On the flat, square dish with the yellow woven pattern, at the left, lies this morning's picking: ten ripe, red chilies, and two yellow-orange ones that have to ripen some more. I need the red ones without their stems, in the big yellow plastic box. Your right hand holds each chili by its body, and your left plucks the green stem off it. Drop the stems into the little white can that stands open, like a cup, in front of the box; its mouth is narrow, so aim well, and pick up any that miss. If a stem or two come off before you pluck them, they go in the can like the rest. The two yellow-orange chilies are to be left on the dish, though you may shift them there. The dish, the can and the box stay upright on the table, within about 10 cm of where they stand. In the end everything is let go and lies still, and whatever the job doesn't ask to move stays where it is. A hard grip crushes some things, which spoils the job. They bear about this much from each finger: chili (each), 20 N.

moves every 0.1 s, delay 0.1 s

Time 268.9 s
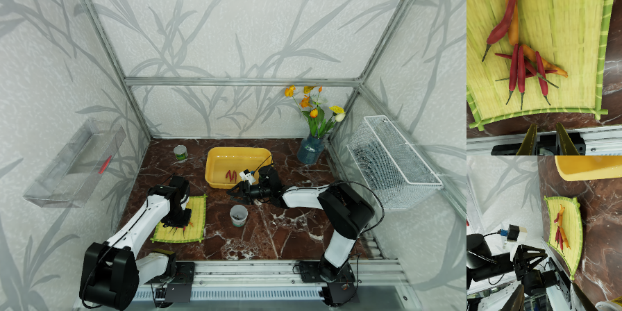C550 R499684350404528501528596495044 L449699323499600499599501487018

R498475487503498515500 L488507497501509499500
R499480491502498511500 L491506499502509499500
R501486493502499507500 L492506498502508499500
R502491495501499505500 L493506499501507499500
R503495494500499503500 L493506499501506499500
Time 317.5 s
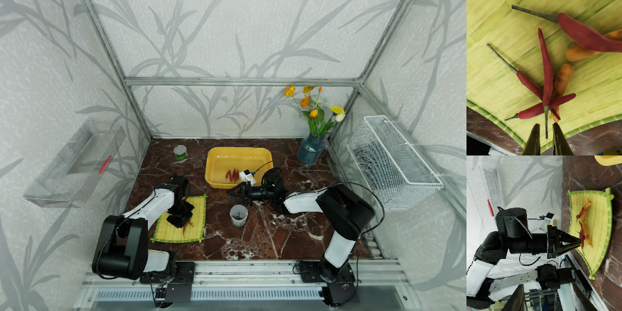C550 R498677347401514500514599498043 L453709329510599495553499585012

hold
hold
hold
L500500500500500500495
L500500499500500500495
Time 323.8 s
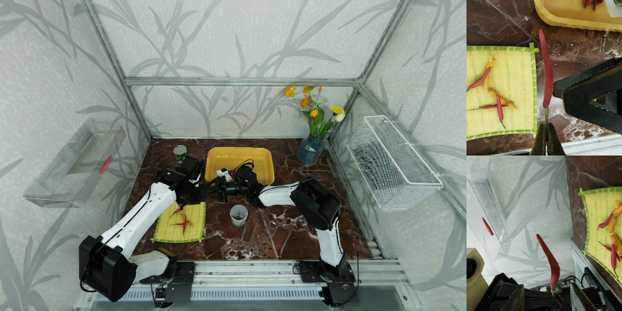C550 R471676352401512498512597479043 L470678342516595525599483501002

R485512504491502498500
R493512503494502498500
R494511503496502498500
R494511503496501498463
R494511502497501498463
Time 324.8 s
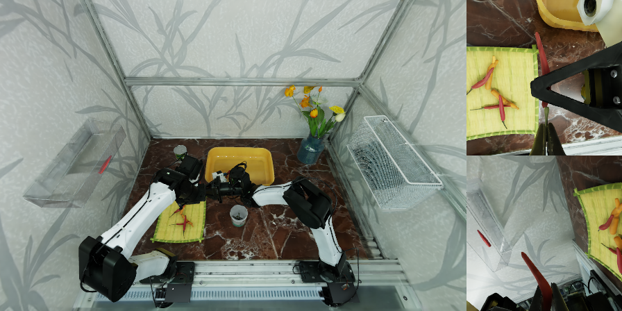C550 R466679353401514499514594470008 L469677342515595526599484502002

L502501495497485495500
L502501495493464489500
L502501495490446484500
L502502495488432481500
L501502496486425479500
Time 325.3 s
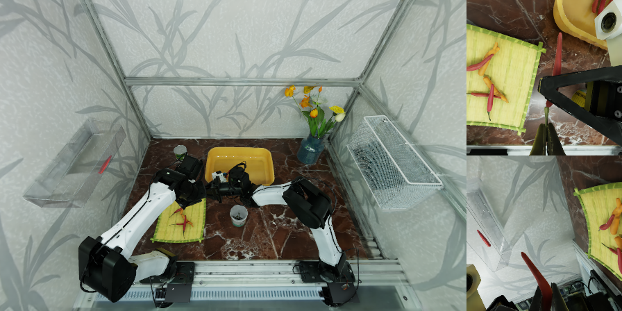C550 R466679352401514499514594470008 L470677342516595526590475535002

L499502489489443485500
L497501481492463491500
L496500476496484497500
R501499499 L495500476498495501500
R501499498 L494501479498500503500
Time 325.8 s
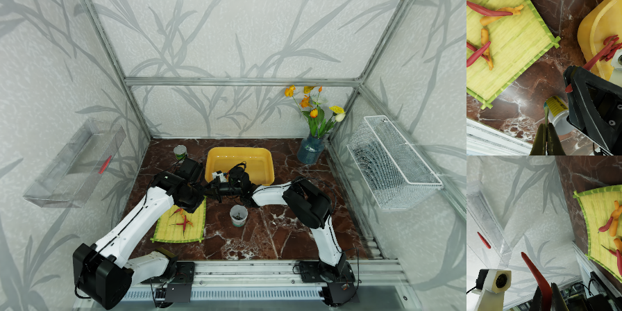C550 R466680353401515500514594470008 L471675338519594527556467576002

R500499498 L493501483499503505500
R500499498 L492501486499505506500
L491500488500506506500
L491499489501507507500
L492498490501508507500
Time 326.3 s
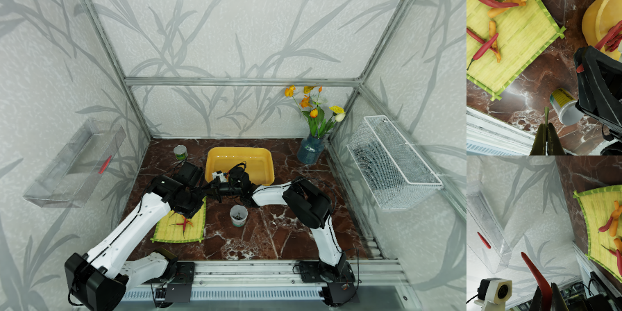C550 R466680353401515500514594470008 L471674333520595525561468573002

L492497492502508506500
L492497495502505506500
L493497498502503505500
L494498500502501504500
L494498501502500504500
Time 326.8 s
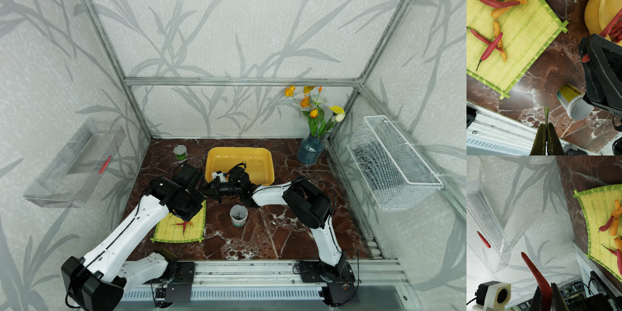C550 R466680353401515500514594470007 L471674330519595523567470568002

L494498502502500503500
L494498502502500503500
L495498502502500503500
L496498501
L497498501
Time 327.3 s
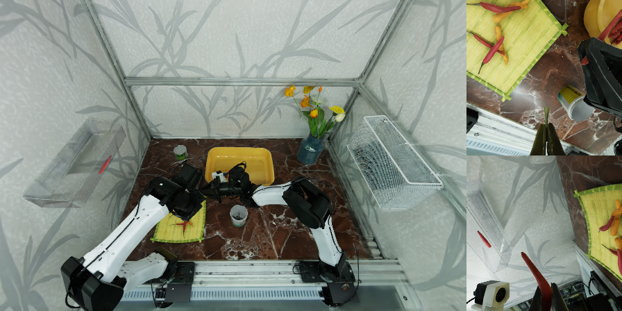C550 R466679353401514499514594470007 L470673330517595525568470567002

hold
hold
hold
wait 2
R506500513504500494500
R512500525507500488500
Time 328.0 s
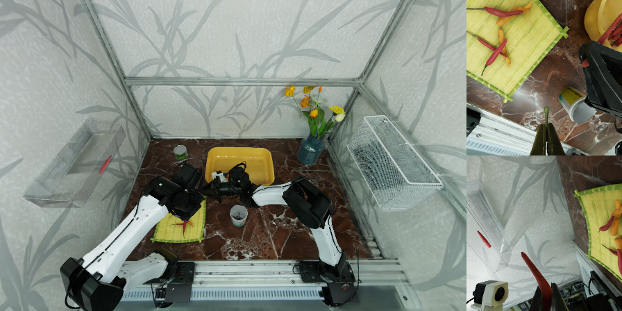C550 R466680353401515499514594470007 L469673330516596525568471567002

R519500535508499485500 L508501501499504501500
R526499539509499484500 L515502502497507502500
R530502535508497483500 L521503504496510504500
R522504518505496487500 L516504503497508504500
R523504514505496487500 L520506503497508504500
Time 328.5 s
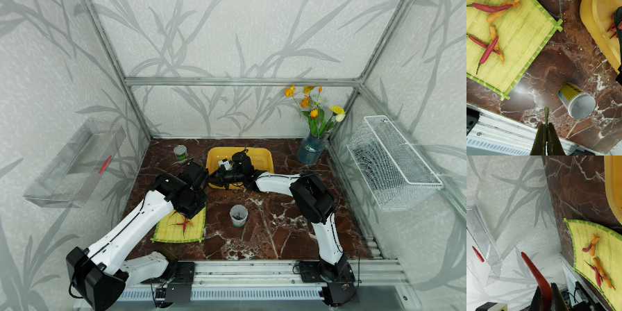C550 R473680369404529503528594479007 L474673331516596522573474563002

R527508515504496486500 L525507504497509504500
R532506521505496485500 L533509506496511505500
R525503517505496489500 L525509505497507504500
R529510517504497488500 L525511505498507503500
R531520514503496486500 L526512505498507503500
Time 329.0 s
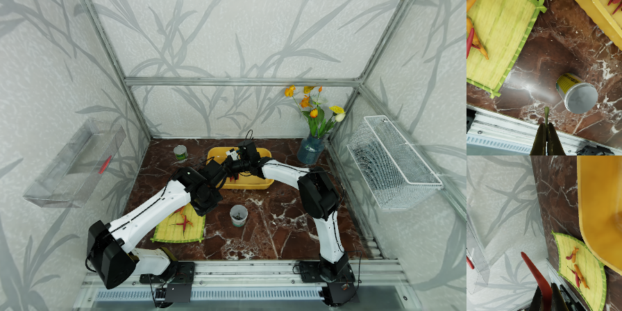C550 R483679379409541505540591487007 L484675332513598515582481554002

R533522516503496484500 L533515506497510504500
R525520511502496487500 L525513505498507503500
R529525512502497486500 L524515505498508503500
R532529513502497485500 L525517504498508504500
R536532517503497483500 L531521504497511505500
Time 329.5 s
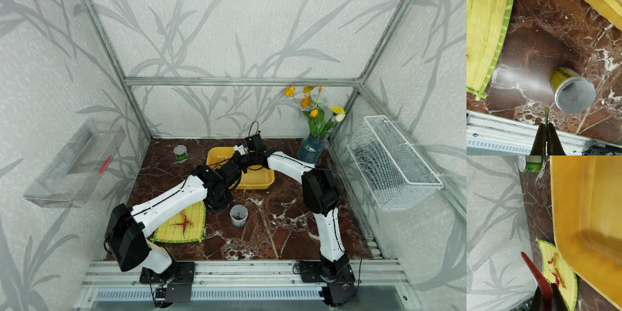C550 R493682387415552506551586494007 L494680333510599510588487545002

R528527511502498486500 L524518503498508504500
R529531510502498486500 L520518502498508503500
R529535508503498485500 L520517502498509503500
R531539512504497484500 L525521502497511504500
R524533508502498487500 L519519501497509504500
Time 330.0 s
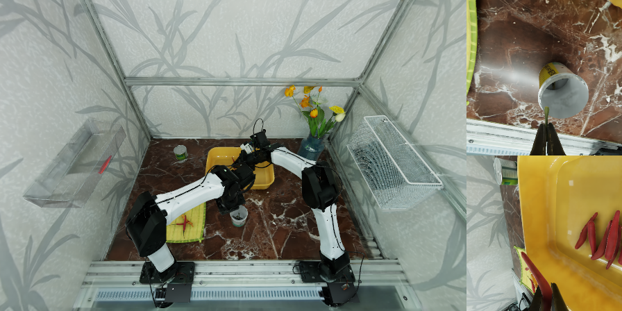C550 R504690393423563509563578500007 L504686334506600506594492534002

R521533506503498487500 L514517500497509504500
R517532503503498487500 L510512499497508504500
R515533502503498487500 L510512499497509504500
R514534500502499488500 L507513497496508505500
R512531499501499489500 L503512496496507505500
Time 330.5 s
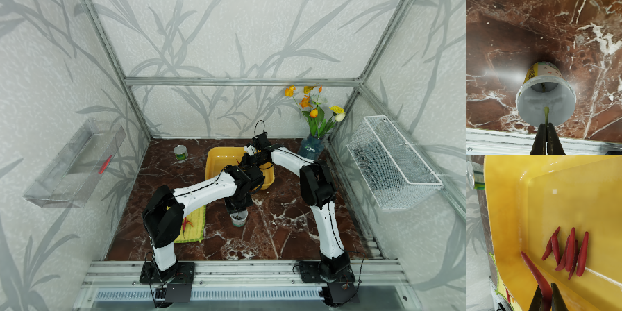C550 R510699397431571513572569506007 L510691335504600503597496524002

R511528497501499489500 L500509496496505504500
R509527495500499490500 L498507495497503504500
R507527494500499490500 L497506495497501503500
R506527492500499490500 L497506495497501503500
R504528491499499490500 L498506495497501503500
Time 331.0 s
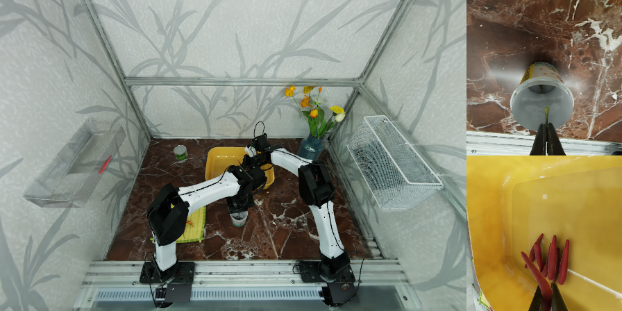C550 R513703399437576517578562509007 L511692336502600502598497519002

R503528490499498490500 L498506495497500503500
R503526491499498491500 L498506496497500503500
R503522491498499492519 L498504497498500502517
R503518491497499494519 L499501498499500500517
R503517490497499495512 L500500499500500500511
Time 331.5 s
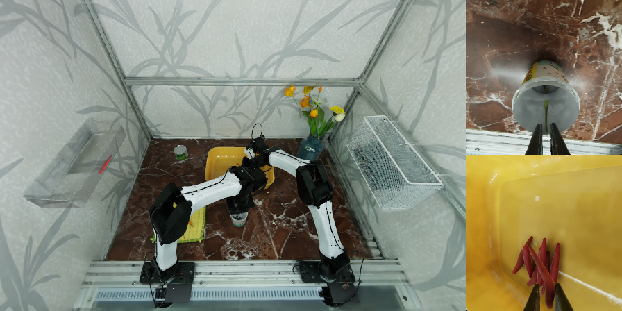C550 R513707399442579519582557511020 L510693335499600500598501519012

R502516490496499496500
R502516489496499496500
R502514490496499496500
R502511492497499497500
R502506495
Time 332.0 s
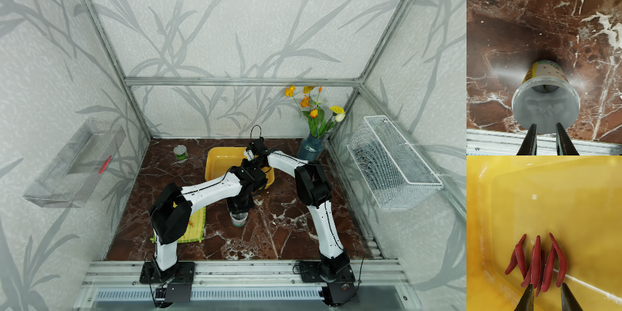C550 R513710398444581517583555511026 L510693335499600500598501519018

R502502497
hold
hold
hold
hold
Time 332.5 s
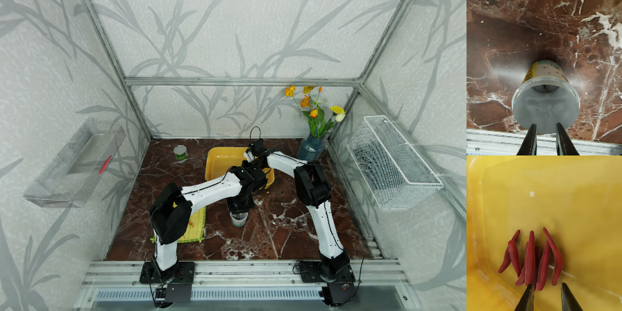C550 R514712397446582516584553510026 L510693335499600500598501519018

hold
R500498501
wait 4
R501484498498499507518 L487499496
R501470496497499514518 L475498493
R499458488496498518510 L463497491
R497444485497499520500 L461494493501501498500
R493432485500499522500 L460494495502501497500
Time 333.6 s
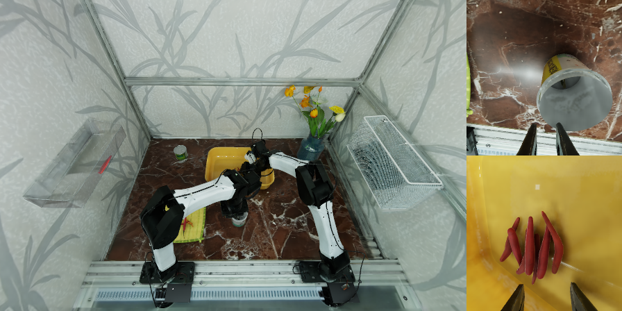C550 R515710392440579510580560508043 L502694331497600498598503518018

R490441492502499518500 L474497498501502497500
R489448486501499517500 L474499497501502498500
R487456479500499517500 L472501496501502498500
R487457469498499518500 L463502492
R486459479500499516500 L473499495
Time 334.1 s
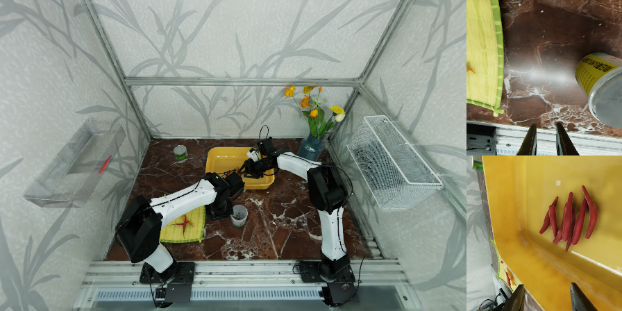C550 R514697385427568507568573505043 L488693328498600499598502518018

R481456478502499518500 L474500496501502498500
R480458475502499519500 L471504495500503499500
R480460465500498519500 L462506492
R482461476501498516500 L473503494500503499500
R481460477502499518500 L474504494501503498500
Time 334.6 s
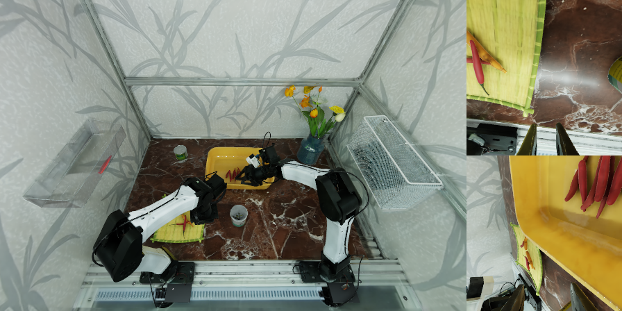C550 R510690372418557504557582502043 L475694325499600499598501519018

R481463474502499519500 L470508493500504499500
R480466464501499520500 L462511491
R482466475502498517500 L474507495500503499500
R483464479503499518500 L478508495500504499500
R485465483503500518500 L480510496500504499500
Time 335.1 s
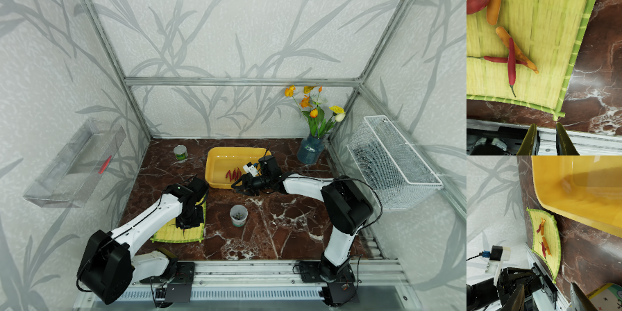C550 R504686360410544502544590498043 L463697322499600500598501519018

R486469478503499517500 L478512495500503499500
R486469480503498517500 L482510497501503499500
R488468486504499515500 L488508500502504498500
R491469490504499515500 L491507501502504498500
R492470491504499515500 L492507501502503499500
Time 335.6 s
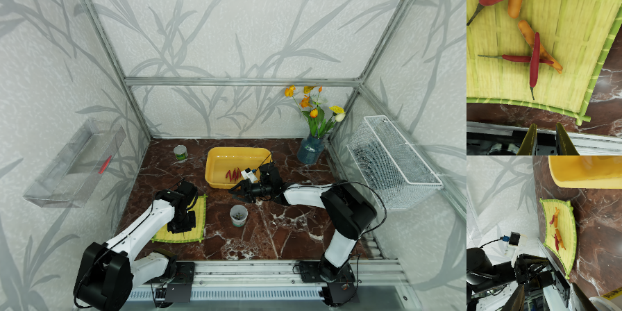C550 R501684352406533501533594496043 L455701319499600498599501517018

R493472491504499515500 L494506502501503499500
R493474491503499514500 L494506502
R494475491503498513500 L494506502
R494477492503498513500 L494507501
R495480493503498511500 L495505502
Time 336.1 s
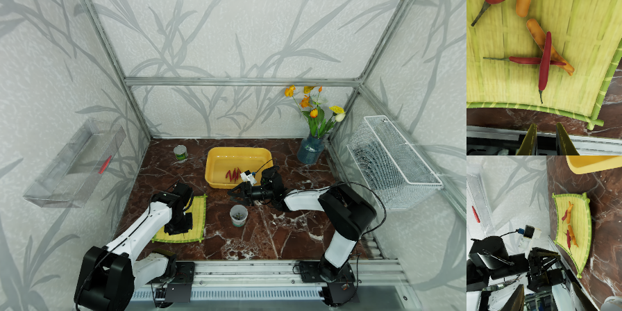C550 R499681348403523501522597495043 L452703318499600498599501515018

R495484495503499509500 L498503503
R496487497503499507500 L499502504
R497490499502499505500 L500502503
R498493499502499504500 L500501503
R498494499501499503500 L500501503
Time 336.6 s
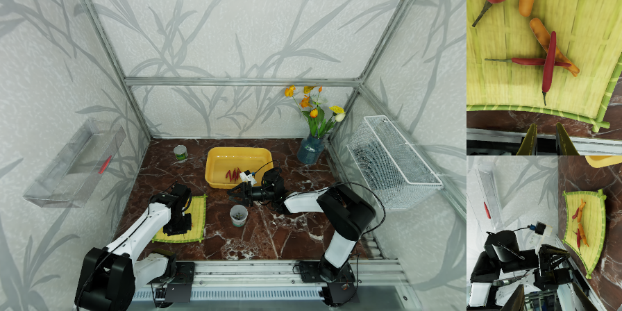C550 R499678347401516501516599496043 L451704318499600498599501514018

R498494499501499503500 L500501503
R498495499 L500501502
R499497499
R499498499
hold
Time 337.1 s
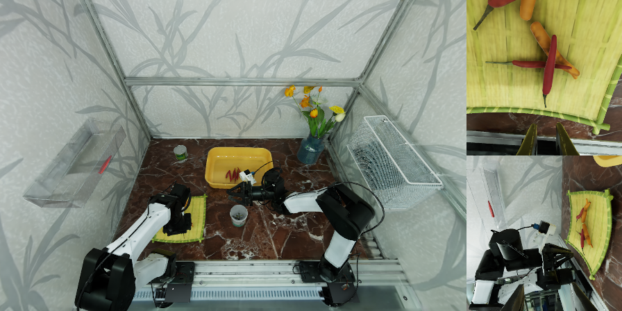C550 R498677347401513500513599497043 L450704319499600499599501514018

hold
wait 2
L500507499
L500515499
L500520499
L500519501
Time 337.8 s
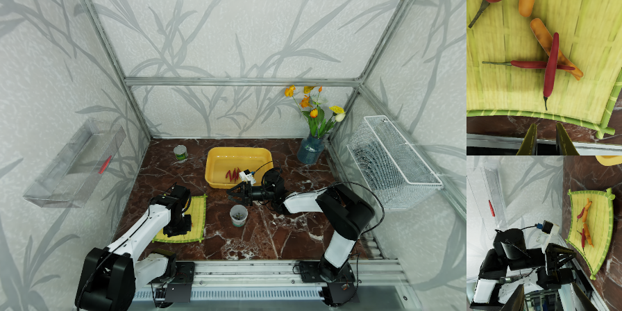C550 R498677347401513500513599498043 L450707318499600499599501514018

L501516504
L501512505
L501510505
L501509504
L501509503
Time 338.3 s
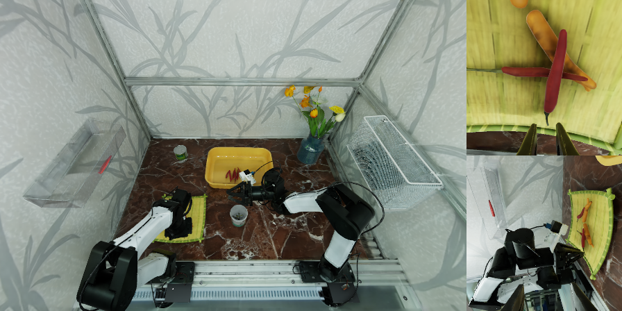C550 R498677347401513500513599498043 L450712318499600499599501514018

L501509503
L501509502
L500506502
L500503502
L500501502
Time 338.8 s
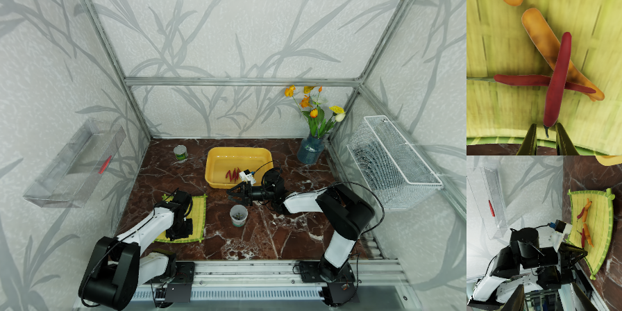C550 R498677347401513500513599497043 L450715318500600500599501514018

hold
hold
hold
hold
hold
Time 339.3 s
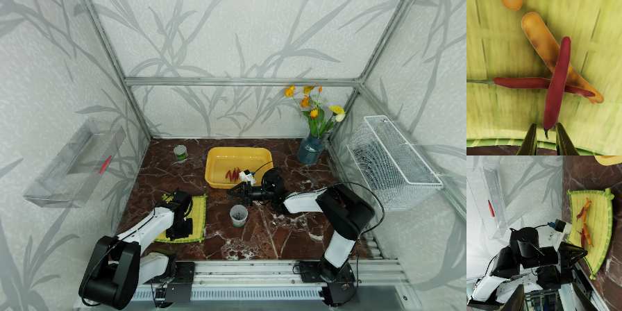C550 R498677347401513500513599497043 L450715318500600500599500514018

hold
L500500500500500500495
L500500500500500500495
L500500500500500500495
L500500500500500500495
L500500500500500500495
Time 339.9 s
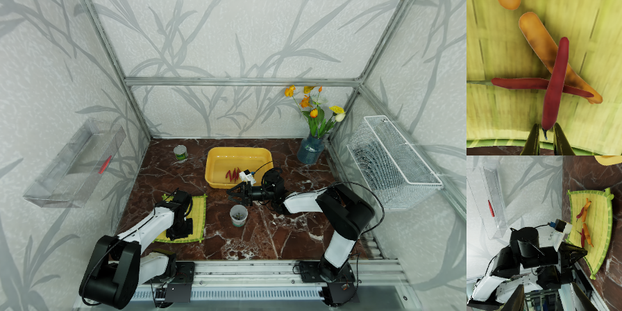C550 R498677347401513500513599497043 L451716318500600500599500514012

L500500500500500500495
L500500500500500500495
L500499500500500500495
hold
hold
